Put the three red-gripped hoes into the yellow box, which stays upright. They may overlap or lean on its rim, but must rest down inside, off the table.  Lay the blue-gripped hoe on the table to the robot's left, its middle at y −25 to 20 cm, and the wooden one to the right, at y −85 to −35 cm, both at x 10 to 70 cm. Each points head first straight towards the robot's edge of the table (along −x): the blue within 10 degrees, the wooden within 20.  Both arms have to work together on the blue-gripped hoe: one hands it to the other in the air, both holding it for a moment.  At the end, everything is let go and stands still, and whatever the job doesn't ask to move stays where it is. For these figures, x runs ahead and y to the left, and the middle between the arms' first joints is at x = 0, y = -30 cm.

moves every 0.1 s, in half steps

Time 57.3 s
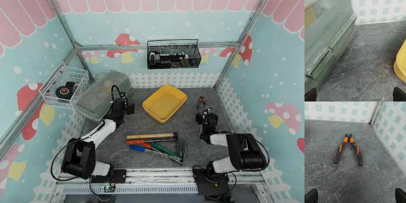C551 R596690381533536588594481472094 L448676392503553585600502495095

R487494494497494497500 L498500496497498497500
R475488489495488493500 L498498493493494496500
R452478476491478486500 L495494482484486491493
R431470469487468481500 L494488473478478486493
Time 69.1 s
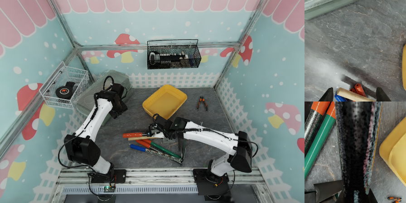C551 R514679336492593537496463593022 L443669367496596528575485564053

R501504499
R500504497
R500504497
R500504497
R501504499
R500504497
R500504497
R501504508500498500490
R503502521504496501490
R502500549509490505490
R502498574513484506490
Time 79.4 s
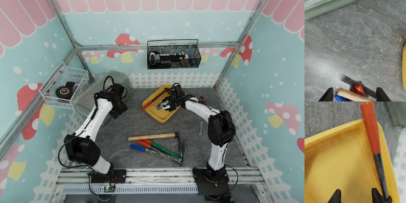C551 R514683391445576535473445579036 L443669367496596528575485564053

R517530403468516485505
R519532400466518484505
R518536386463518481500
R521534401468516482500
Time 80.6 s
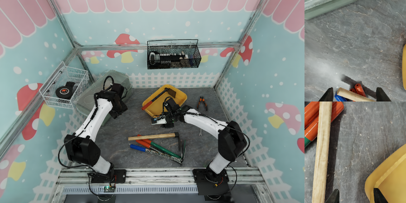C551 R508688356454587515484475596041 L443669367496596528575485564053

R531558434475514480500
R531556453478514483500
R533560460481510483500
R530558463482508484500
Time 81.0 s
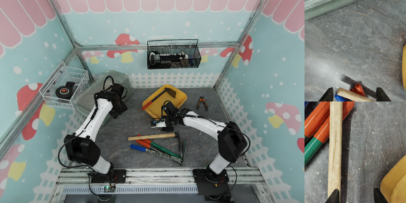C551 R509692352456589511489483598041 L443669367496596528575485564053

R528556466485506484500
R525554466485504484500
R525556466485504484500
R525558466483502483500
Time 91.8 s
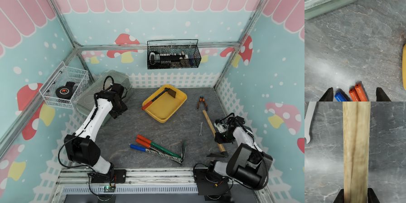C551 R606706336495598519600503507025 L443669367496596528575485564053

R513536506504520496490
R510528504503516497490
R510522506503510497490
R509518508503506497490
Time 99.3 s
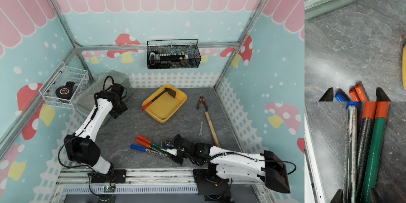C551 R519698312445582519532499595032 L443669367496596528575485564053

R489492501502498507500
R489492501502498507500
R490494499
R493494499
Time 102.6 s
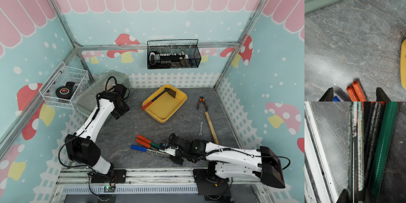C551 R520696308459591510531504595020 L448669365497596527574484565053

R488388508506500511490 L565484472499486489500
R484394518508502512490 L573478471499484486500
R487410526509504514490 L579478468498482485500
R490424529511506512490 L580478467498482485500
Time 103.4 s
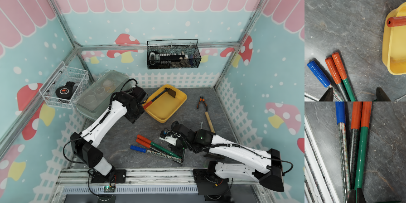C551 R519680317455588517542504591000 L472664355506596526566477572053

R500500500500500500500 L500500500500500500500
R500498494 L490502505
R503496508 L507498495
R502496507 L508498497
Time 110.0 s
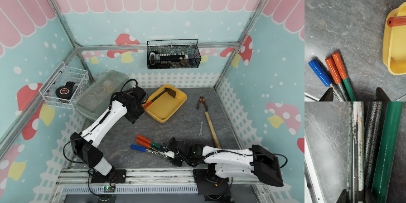C551 R519707309455588515533500595020 L471664356506596526566477572053

R502504494
R502504494
R501502496
R502502494
R501502496
R501502496
R503502497
R503502497
R504504496
R503486497
R503468497
R503438497
R502412504
R499408510506500502490
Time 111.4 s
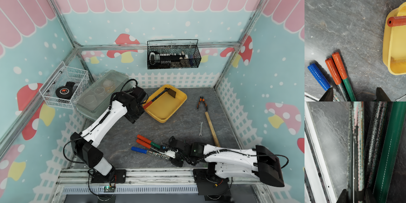C551 R521703306459591509532505595020 L471664356506596526566477572053

R491394516512502508490 L507500495499498499500
R483382522513502512490 L512500489498496496500
R480372525516502515490 L518500486498496496500
R470372543520506520490 L534504474498490490500
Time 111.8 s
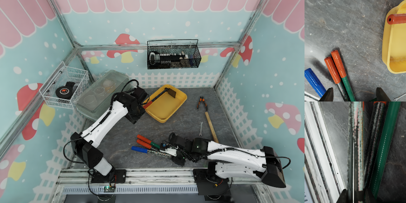C551 R522691305462592507531506595020 L473664354506596526565476573053

R468382554521510521490 L547506462496486486500
R460408579524520521490 L558510452493482483500
R449428599525526523490 L558512452492478482500
R446444610528530522490 L554514457489478482500
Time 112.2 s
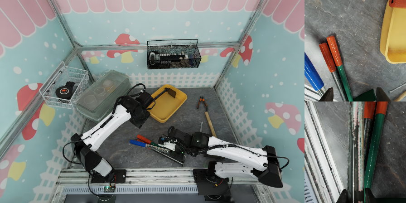C551 R519685311463592509537506593020 L482664347511596525559473576053

R452444591530524524490 L535514469491482486500
R446434588533522529490 L517510483492488491500
R445428590534520530490 L507510493494492495500
R442428593534522530490 L502510494494496498500
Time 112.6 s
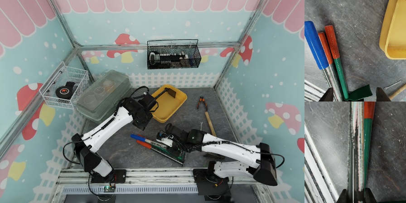C551 R517685317464592514544504590020 L485665345513596525553472580053

R445430593533520529490 L502510494
R449428585533518529490 L502510494
R453428581533518529490 L501508496
R455428578533516529490 L500508497
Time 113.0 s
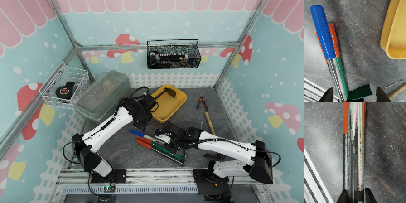C551 R514686321463591517548503588020 L486665344514596523553473581053

R457428576533516526490 L500506497
R457426576533516526490 L500504500
R457426576533516526490
R460426569533514526490
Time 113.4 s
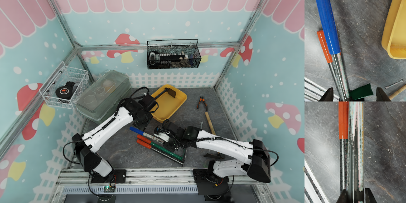C551 R513685324463591519551502586020 L486666344514596522553474581053

R464428565531512525490
R467428562531512525490
R465428560531510525490
R465428560531510525490
R467428559528510525490
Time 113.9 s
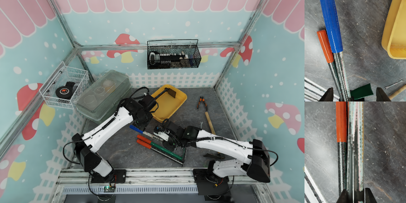C551 R512684326462590522552501585020 L486666344514596522553474581053

R469434553527510524490
R476446540522506520490
R483464525516504515490
R488476513509502511490
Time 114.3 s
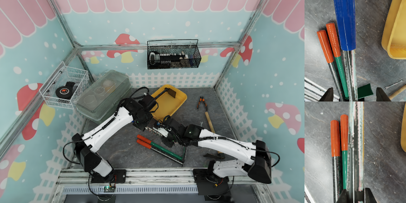C551 R509678331457584532555497583020 L486666344514596522553474581053

R491486508505500507490
R495494503
hold
hold
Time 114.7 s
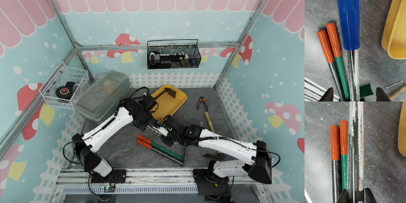C551 R508676332455583534556496583020 L486666344514597522553474581053

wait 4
L498516506501498499494
L495532509500496500494
L494548510500496500493
L495546506
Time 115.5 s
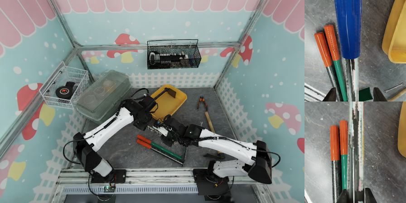C551 R508676332455583534556496583020 L485671346513597522551474582045

L498532506
L502522504
L503520505
L501522501
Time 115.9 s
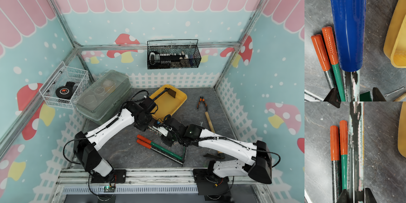C551 R508676332455583534556496583020 L486675347514596523550474582044

L499516499
L499516499
L499520499
L497524497
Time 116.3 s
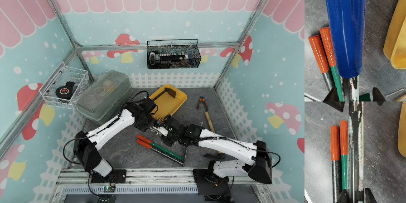C551 R508676332455583534556497583020 L486676348514596523550473582044

L497524497
L498518496
L498512496
L497510495
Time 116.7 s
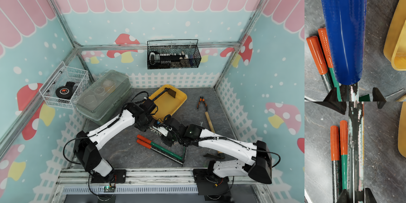C551 R508676332455583534556497583020 L486678348515596524550472582044

L495512493
L495512493
L495508493
L498502496499502501460
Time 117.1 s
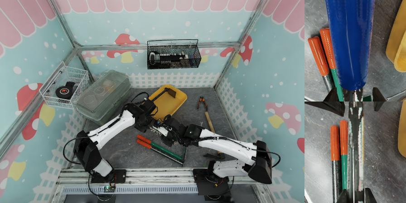C551 R508676332455583534556497583020 L486679347514596523550473582033

L500500497500502500460
L500500497500502500477
L501498499500500500480
L501498499500498500480
L500498500500498500480
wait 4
R499500499500500500517
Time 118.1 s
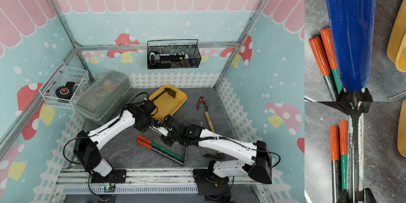C551 R509676332455583534555496583020 L486679347514597522551474582020

R499500499500500500517
R500500500500500500515
R508516497497500495500
R514530493494500489500 L504498501
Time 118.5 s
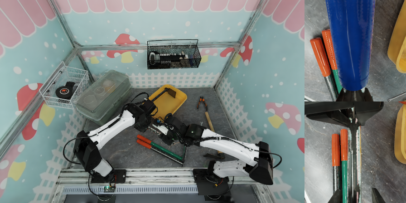C551 R507672333451579536556496583036 L485679347512597522551474582020

R514532491494500489500 L504498501
R516510488494500489500 L504498501
R522488484494500489500
R525456484495500490500 L499498501500504497490
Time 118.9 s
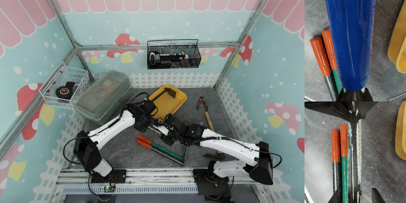C551 R509672332454582535556496583036 L485679347512597522551474582020

R523424486 L496500502500506497490
R526410483 L493500502500510497490
R527438484 L493500502500510497490
R525472484497500495500 L478502504501522496490
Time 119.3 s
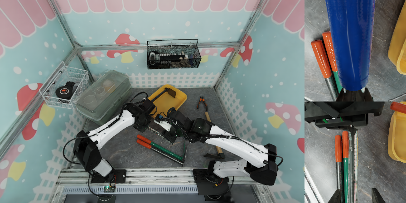C551 R510659331452580535556497583036 L484680348512597522552475582020

R520500486497500492500 L463502505502534494490
R514506491497500492500 L448502507502546491490
R510502495 L444496506505556488490
R507498495 L449494506506564487490
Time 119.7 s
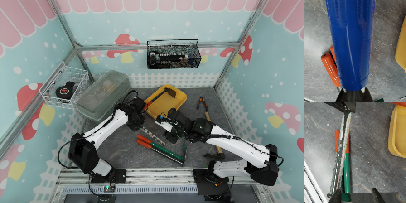C551 R512660330455583534556497583036 L474682350516597518563476574020

R503496497 L452498503506570487490
R500494497 L453500501506572487490
R500494500 L455500500505572488490
R492512503497500497500 L453500496503574487490
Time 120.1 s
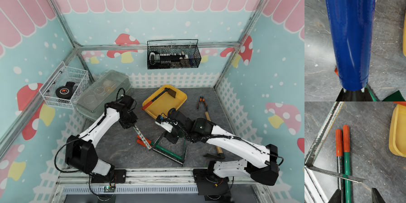C551 R512660330455583533555497583036 L464683353524596514579472554020

R485530505495500493500 L453500493503574487490
R472556507491500486500 L458506490501570487490
R461576508486498482500 L465510488499566489490
R460574510486500482500 L478508489496558489490
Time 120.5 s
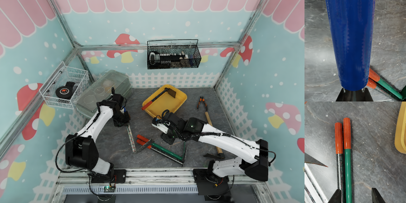C551 R509669330463589528554496584036 L454685355529595508590470530020

R458572511486500485496 L484506488498552487490
R454568510486500485500 L487504491499548489490
R454572510486500485500 L488506489499546489490
R461582508485500484500 L491522489496536489490
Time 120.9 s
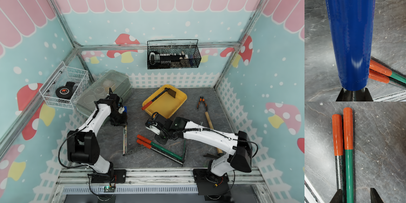C551 R503680332473594521553496585032 L450688356532595502594468512020

R472588505483500483500 L491538489496526489490
R477586501482500484500 L491548489495518490490
R484588500482500484500 L498564487495514490490
R490590499482500484500 L505572488497510492490
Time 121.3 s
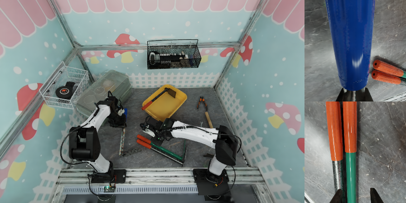C551 R500694332483598513552498586032 L448695355533595499594468505020

R496586499482500484500 L511570491498508490490
R497566497487500488500 L511550494499506492490
R497538497491498495500 L511544499499504492490
R497516500 L511540496499504492490
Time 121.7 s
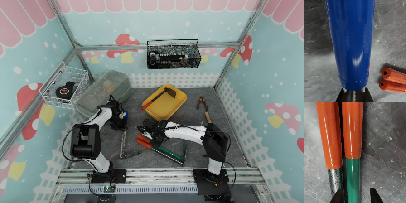C551 R500703331489599508551499586032 L448704356533595499594467504020

R499508501 L511544491497504492490
R500510500 L512540487497504492490
R501510499 L511526488497504492490
R501510499 L512520489497504492490
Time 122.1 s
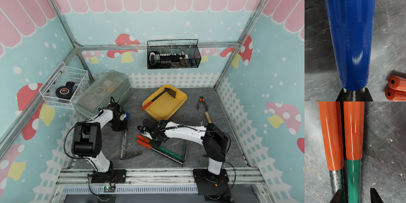C551 R499703331488599507551500586032 L448709356533595500594467504020

R503510500 L511520488497504492490
R503510500 L512524484494504492490
R503508500 L512526481492504491490
R503504500 L512524481492504491490
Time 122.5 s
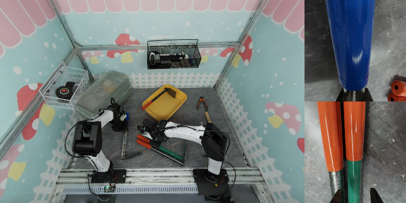C551 R500704331489599506551501586032 L448712356533594501594467504020

L512522481494504492490
L510514482494504492490
L510510482494504492490
L510506482494504492490
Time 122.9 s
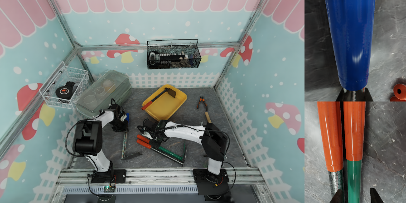C551 R500704331489599506551501586032 L448713357533594501594467504020

L510506480493504493490
L510506480491504492490
L509506478491504492490
L509506478493504493490
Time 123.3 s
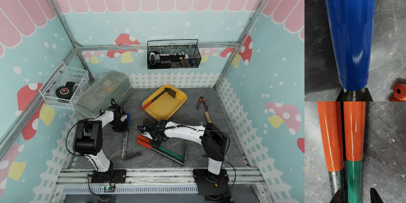C551 R500704331489599506551501586032 L449714356535594500594466503020

L506504481494502495490
L503500487494502498490
L501498493
hold
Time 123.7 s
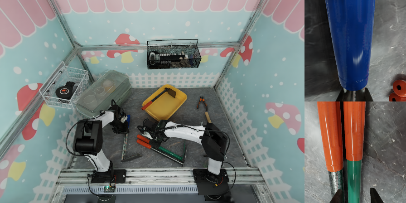C551 R500704331489599506551501586032 L449714354536593497593464503020

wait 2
L499498504
L499498504
L499498504
L499498507
L499498507
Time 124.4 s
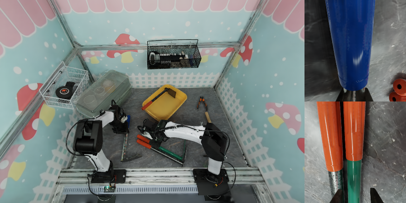C551 R500704331489599506551501586032 L449714354536593496593464503020

L499498504
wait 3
R505506497498502496500
R511514496497504492500
R514526493494504489500
R515536492493504486500
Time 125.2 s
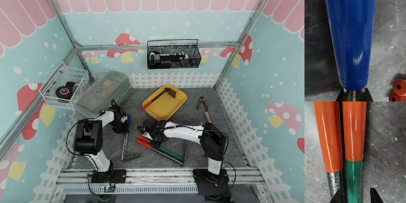C551 R500706331491599504551501586032 L449714354536593497593464503020

R512528495494504489500
R512526495494504489500
R511522494495502490500
R511522494495502490500
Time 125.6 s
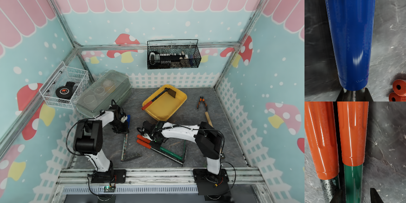C551 R502710330495600502551501586032 L449714354536593497593464503020

R510518495497502492500
R510518495497502492500
R511518494497502492500
R511522494495502490500
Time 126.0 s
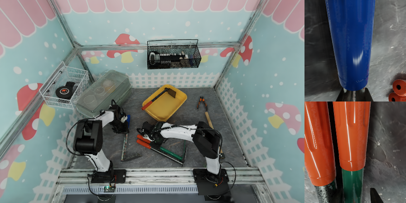C551 R502713330498600501551500586032 L449714354536593497593464503020

R509518492494502492500
R508512494495502493500
R505506494
R504502496
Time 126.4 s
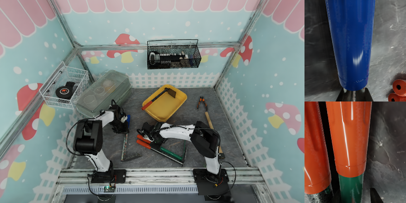C551 R503715330500600500551500586032 L449714354536593497593464503020

R503502497
R504502496
R501500496
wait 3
R497496500
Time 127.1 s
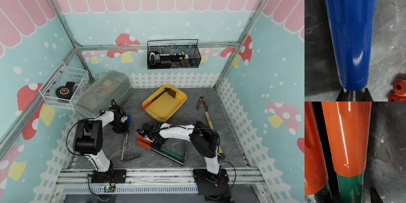C551 R504715329502600499552500585032 L449714354536593497593464503020

R496496502
R496498502
R496498502501500501468 L500500500500500500520
R496498502501500501468 L500500500500500500520
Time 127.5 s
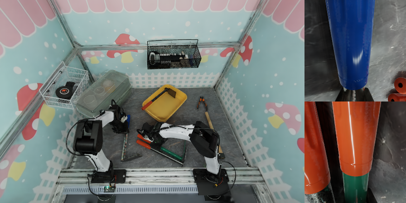C551 R503715329501600498552501585021 L449714354536593497593464503030

R497498503501500501480 L500500500500500500518
R499498504501500501480
R499498504501500501480
L500504500
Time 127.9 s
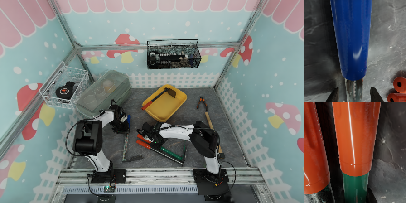C551 R503715329501600498552501585021 L449713354536593497593464503039

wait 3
R496482502 L493484499
R495466503 L486464501
R492432503 L473432500504500504500
R500406500 L466404502512500508500
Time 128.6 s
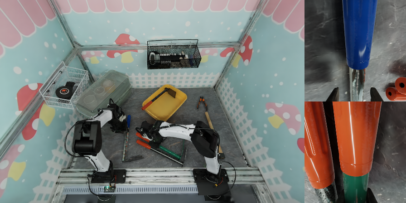C551 R500711331499600500552501585021 L447709354536593497593464505039

R510378495507500493490 L458390490521502519500
R519358490513500488490 L452390479526500531500
R526342491526500480490 L447398469527500539500
R531338490535500472490 L443402471528498544500
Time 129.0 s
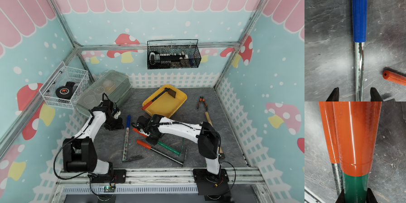C551 R497692332500600507552494585021 L440691352524596512597475502039

R538384491528500474490 L456436483518498534500
R548434494517502478490 L473466492510498522500
R555476498509504478490 L484490500502498513500
R546484503506504484490 L490496505502500510500
